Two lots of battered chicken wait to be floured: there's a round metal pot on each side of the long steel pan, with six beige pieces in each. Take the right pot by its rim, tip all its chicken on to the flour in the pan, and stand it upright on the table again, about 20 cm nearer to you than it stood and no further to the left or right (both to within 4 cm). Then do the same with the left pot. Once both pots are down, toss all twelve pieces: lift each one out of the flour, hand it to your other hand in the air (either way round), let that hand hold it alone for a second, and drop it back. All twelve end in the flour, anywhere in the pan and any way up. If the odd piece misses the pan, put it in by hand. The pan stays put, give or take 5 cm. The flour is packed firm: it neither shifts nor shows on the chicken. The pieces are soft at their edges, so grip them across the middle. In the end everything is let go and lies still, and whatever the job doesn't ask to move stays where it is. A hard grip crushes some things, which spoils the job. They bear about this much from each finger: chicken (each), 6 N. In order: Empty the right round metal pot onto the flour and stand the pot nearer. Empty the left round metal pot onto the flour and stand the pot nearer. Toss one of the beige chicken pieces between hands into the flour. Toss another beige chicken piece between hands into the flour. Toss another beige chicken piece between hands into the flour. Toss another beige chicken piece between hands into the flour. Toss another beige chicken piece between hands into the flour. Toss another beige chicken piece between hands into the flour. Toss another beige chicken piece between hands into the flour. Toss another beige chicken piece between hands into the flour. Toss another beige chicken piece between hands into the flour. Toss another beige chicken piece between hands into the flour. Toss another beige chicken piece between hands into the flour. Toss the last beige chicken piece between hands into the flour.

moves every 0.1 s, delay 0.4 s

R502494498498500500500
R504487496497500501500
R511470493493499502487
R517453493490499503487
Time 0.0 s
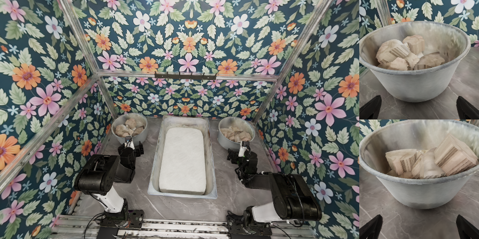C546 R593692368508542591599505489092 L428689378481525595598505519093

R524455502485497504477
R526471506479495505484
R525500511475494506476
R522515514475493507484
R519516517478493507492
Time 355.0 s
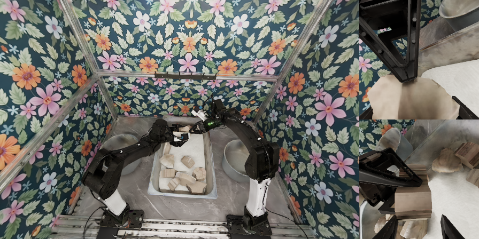C546 R521654377421561506547553570052 L512662378583535544509569428078

R532509490511497493500 L500500499
R533511489513497492500 L500501500
R538514487514497492500 L501501500
R537512490514498492500 L507510503498500501500
R531509494514498493500 L513519507497500503500
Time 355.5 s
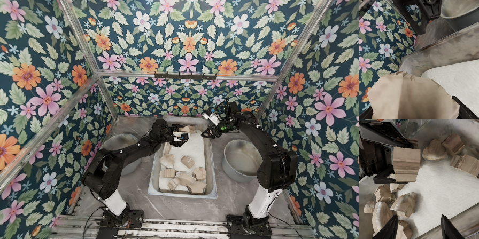C546 R536654372424564513549542576052 L512662378583535544509569428078

R518506498510498495500 L520531511495500505500
R509504500506498496500 L525539513494500507500
R504502502504498497500 L524540513495499507500
R503502501502499498500 L522540513495498508500
R503502501 L519538512495497508500
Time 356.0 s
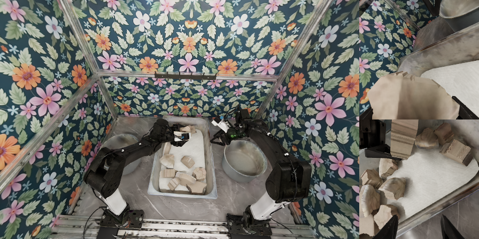C546 R549658366429567520550529582052 L513663378583536543508568427078

R503502501 L517535512496497508500
R503502501 L513532510496497507500
R502501501 L507524506497498506500
R501501500 L505522505497498506500
L505520504497498505500
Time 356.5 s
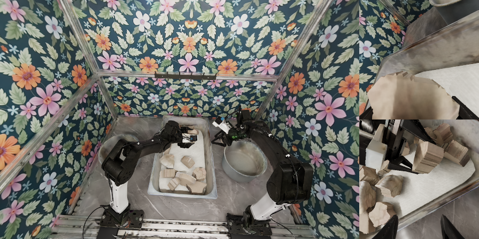C546 R551659366430568522549523584052 L524677383581544538502563422078

L507521504497498505500
L506523502497499505500
L504523502497498505500
L504521502497498505500
L504519502497498505500
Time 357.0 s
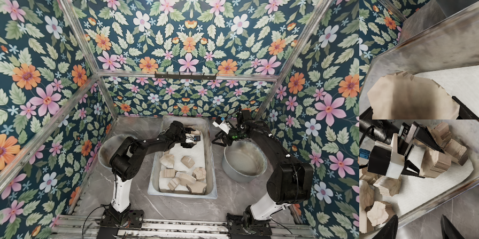C546 R551659366431569522549522584052 L528682385579548538501562421078

L505518502497499505500
L503517501497499504500
L500516500498499504500
L499516499498498504500
L499515499498498504500
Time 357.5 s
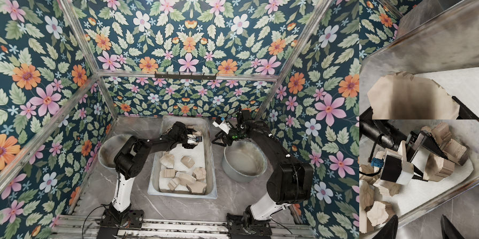C546 R551659366431569522549522584052 L530686386578550537499560420078

L499514499498498504500
L499514499498499504500
L499513499498499503500
L499509499
L499503500
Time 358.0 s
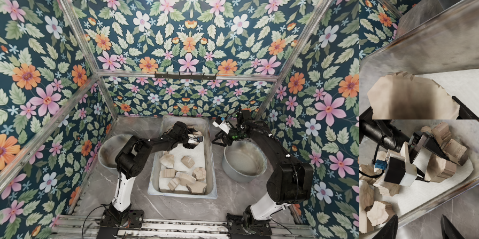C546 R551659366431569522549522584052 L531687387578551537499560420078

hold
hold
hold
L501501500
L502503500
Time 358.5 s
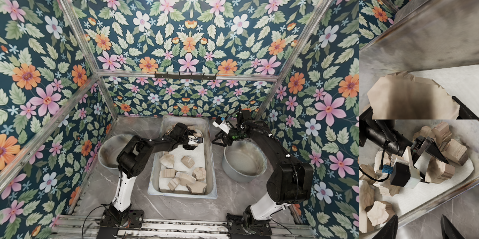C546 R551659366431569522549523584052 L531690386576554537498558419078

L502502500500501501514
L502502501500500501514
L502501501500500500509
L500503501
L499505500
L499505500
L499505500
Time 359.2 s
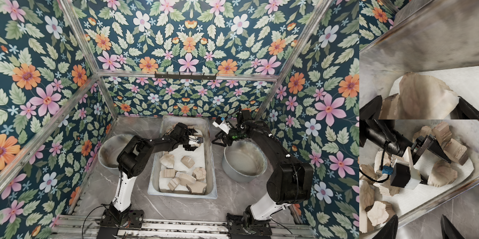C546 R551659366431569522549523584052 L531690386576554537498559419091

L499504500
L495498498
L491491496
L481481491497498500500
L471472486494497500500
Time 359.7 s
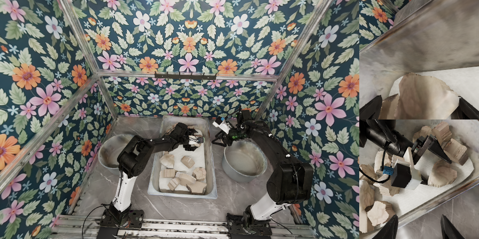C546 R551659366431569522549523584052 L532690386576554537498559419091

L474471486495497499500
R498500502501500499500 L468467488491494497500
R495500503502500499500 L464474486486491496500
R495500504 L466484484484492497500
R483500512507500496500 L463482484482491497500
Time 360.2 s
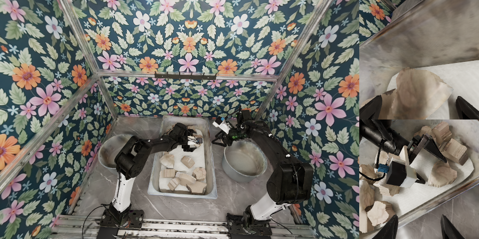C546 R551659366431569522549523584052 L528688384574556537498556417091

R471500519512500494500 L462481484480490496500
R471500521512500494500 L466483484482492497500
R474500524513501495500 L463481484481491496500
R479501527512503494500 L462479483480490496500
R483501525511503495500 L467480485483491496500
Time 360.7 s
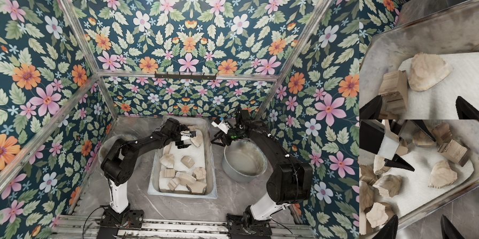C546 R548660367432569523549520585052 L517679383572558538509546412091

R488500520509503497500 L466474486483491495500
R494497517507503498500 L467472486483491495500
R498496514506503499500 L469473486484492495500
R498497511504502499500 L471475486485492495500
R498497510504501500500 L477479484487494495500
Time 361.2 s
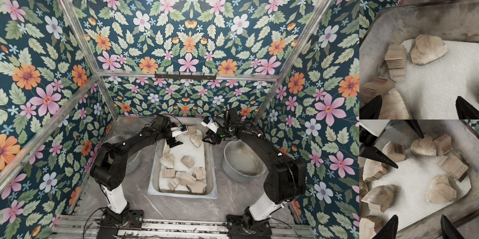C546 R538661371436571529547507588052 L503674382567565535523527407091

R497497509503501500500 L480481485488495496500
R497497507 L483481486490496496500
R498497505 L486480488492497496500
R499498502 L489482488494498496500
L490483488495498496500
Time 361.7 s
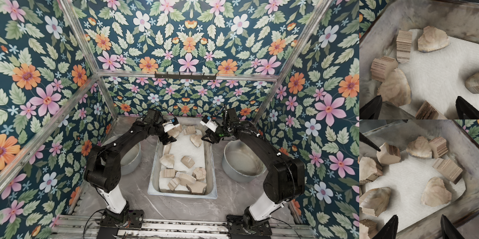C546 R538660373437571532549504587052 L492669381565569532535511407091

L490483489495498496500
L490481490496498496500
L491479491497498496500
L494481491498499496500
L497483490498500496500
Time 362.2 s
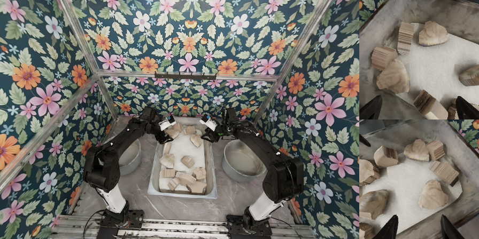C546 R537660375438570534550502587052 L487667380564571529539503408091

L498484491499500497500
L498484491500500497500
L498484492500500497500
L498485493500500497500
L499486494501500497500
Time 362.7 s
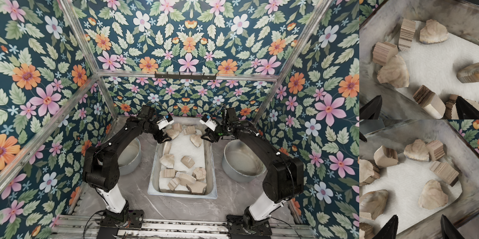C546 R537660375438570534550502587052 L485666380563572528541499409091

L500491496
L501497498
L500502499
L500504500
L499504500
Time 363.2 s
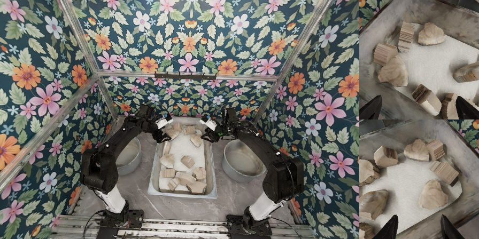C546 R537660375438570534550502587052 L484662378565571528541498409091

L499504500
L499504500
L500504500
L500504500
L500504500
L500504500
L500503500
L500503500
L500503500
L500503500
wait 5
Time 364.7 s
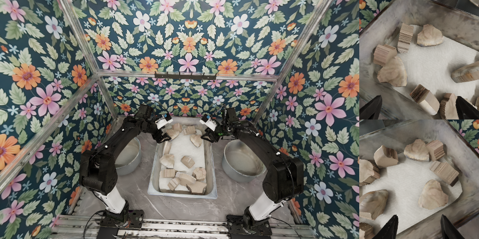C546 R537660375438570534550502587052 L484662377565570528541498409091

hold
hold
hold
hold
hold
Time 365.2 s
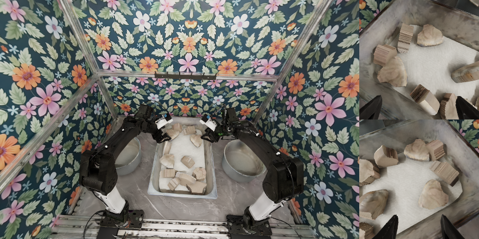C546 R537660375438570534550502587052 L484662377566570528541498409091

hold
hold
hold
hold
hold
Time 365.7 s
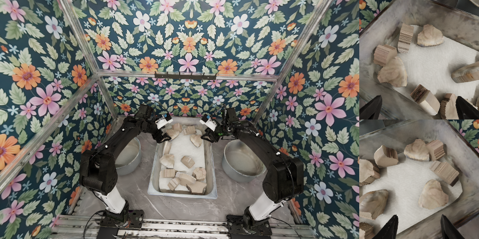C546 R537660375438570534550502587052 L484662378566570528541498409091

done
